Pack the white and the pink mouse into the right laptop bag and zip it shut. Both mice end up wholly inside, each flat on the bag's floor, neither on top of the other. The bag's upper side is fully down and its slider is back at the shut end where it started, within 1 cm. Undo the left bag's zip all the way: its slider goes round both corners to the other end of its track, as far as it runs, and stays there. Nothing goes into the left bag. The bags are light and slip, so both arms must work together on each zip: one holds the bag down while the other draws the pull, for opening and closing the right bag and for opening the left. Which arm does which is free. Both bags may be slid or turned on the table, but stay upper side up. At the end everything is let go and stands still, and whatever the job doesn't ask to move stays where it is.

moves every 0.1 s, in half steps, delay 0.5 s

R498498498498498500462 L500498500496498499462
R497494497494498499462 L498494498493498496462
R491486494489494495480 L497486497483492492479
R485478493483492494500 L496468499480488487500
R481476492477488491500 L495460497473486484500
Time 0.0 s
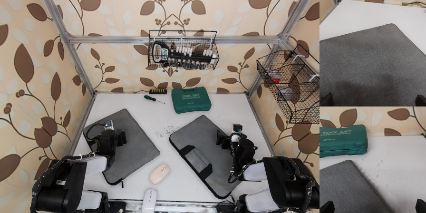C550 R586686367501528596600502498094 L430693368484550585598499519093

R477484491472486490500 L491472486465484482500
R467500480462482487500 L487490468453480481500
R461510473456480488500 L481502457446478478500
R453516463450478485500 L476508443438476476500
R448518456446478484500 L472516434430474472500
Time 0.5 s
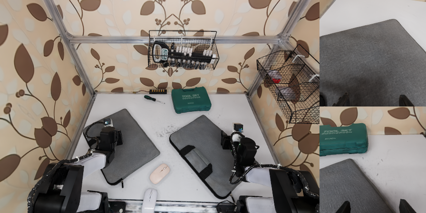C550 R586681366501531595600501499056 L430690369484558580597497522056

R442524448441476481500 L474528424423474468500
R444524440437476478500 L476532417419472468500
R445522434434476475500 L479534411418472465500
R446524429432476473500 L483534412418472465500
R444530422426476471500 L489542420427474467500
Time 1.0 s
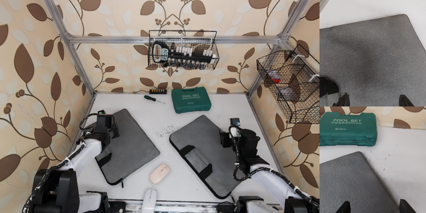C550 R578678363493550586599496511056 L426685366483579560593493536056

R445532414423474468500 L496548427439478472500
R450540413421474468500 L505548442457486480500
R454542414421474468500 L506542462474492488500
R459552415423476468500 L505534479487496493500
R461554418425476471500 L504538482493496496500
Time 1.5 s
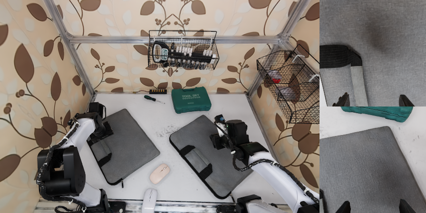C550 R563679354486578561595492531056 L419690357493598517584496555056

R474552431442482477500 L502538484492496498500
R484548443456488484500 L500534490494496499500
R497540460473494492500 L499524494
R498538473482496496500 L500518492
R500540480488498497500 L500518492
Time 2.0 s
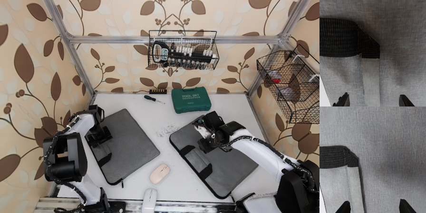C550 R551688343495598519585494553056 L420698351500600501581500559056

R500544480490498498500 L500518492
R500540484490498498500 L500518492
R499532487492498498500 L500518492
R496524489494498499500 L500518492
R499520485492498498500 L500518492
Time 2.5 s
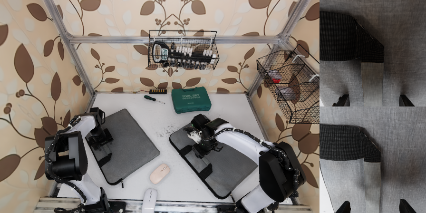C550 R548696339500600504582498557056 L420701350500600500581500559056

R500516484492498498500 L500518492
R502516482492498498500 L500518492
R500516482492498498500 L500518492
R500516482492498498500 L500518492
R502514482490498498500 L500518492
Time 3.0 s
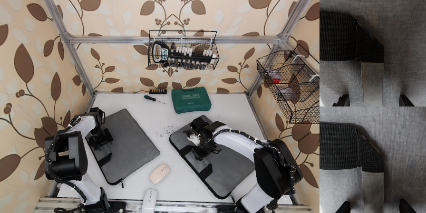C550 R549700339500600503582498557056 L420701350500600500581500559056

R502514482490498498500 L500518492
R500514482492498498500 L500518492
R500514482492498498500 L500518492
R499510485492498498460 L497514493496496499460
R497506487490498498460 L497508493496496499460
R499500494493498494464 L499504494495498497464
R497496495493498496482 L499500494494498499482
R502498498493494496488 L501500494494498499488
R509498498493488496488 L505502497494498499488
R522498493493474496488 L512502501494496499488
R532498487493460496490 L519502506496494499490
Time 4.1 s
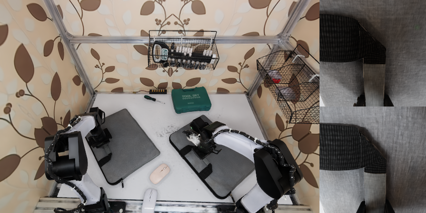C550 R548700339499600503582499557014 L419701350500600501580500560014

R539498480493450494490 L528500510496490499490
R540498468493444494490 L538502513496486499490
R538498467493440494490 L542502515494486499490
R533498471493438494490 L540502515494484499490
R531498482495438495490 L536502512494484499490
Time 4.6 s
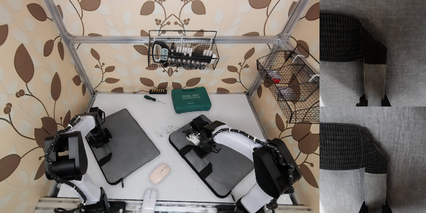C550 R549700340499600503578499562014 L420701351500600500579500561014

R527498488495436495490 L533502509494484499490
R524498501493438494490 L529502507494486499490
R521498515493440494490 L527502506494488499490
R517498516495448495490 L522502501494490499490
R513498515493454496490 L520502500494492499490
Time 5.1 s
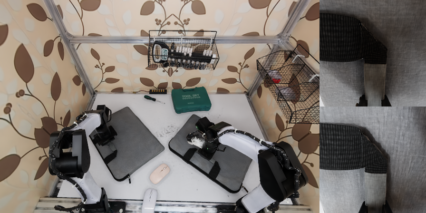C550 R553700338499600503557499582014 L426701355499600501576500565014

R511498505493464496490 L517502498494492499490
R510500500493472496490 L515502499494494499490
R510500494493480494490 L511502496494496499490
R508500492493486494490 L509502496494496499490
R508500492493490496490 L507502495494498499490
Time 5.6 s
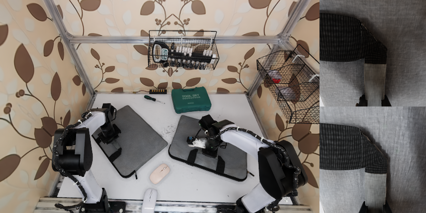C550 R556700341499600503531498595014 L430701357499600501572500569014

R506500491493492496490 L507502495
R506500491493492496490 L505502495
R506500491493494496490 L504502491
R507500489493496496490 L502502490
R507500487495498497490 L502502490
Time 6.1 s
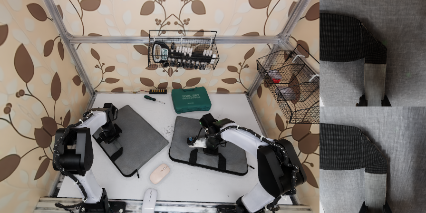C550 R557700342499600503522497597014 L431701357499600501571500570014

R507500487495500497490 L502502490
R505500489 L502502490
R504500493 L502502490
R503500497 L502502490
R503500497 L502502490
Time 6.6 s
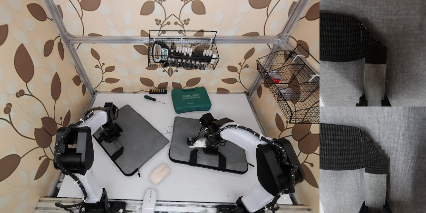C550 R557700343499600502518498598014 L432701358499600501570500571014

L500502490
L500502490
L500502490
L500502492
L500502492
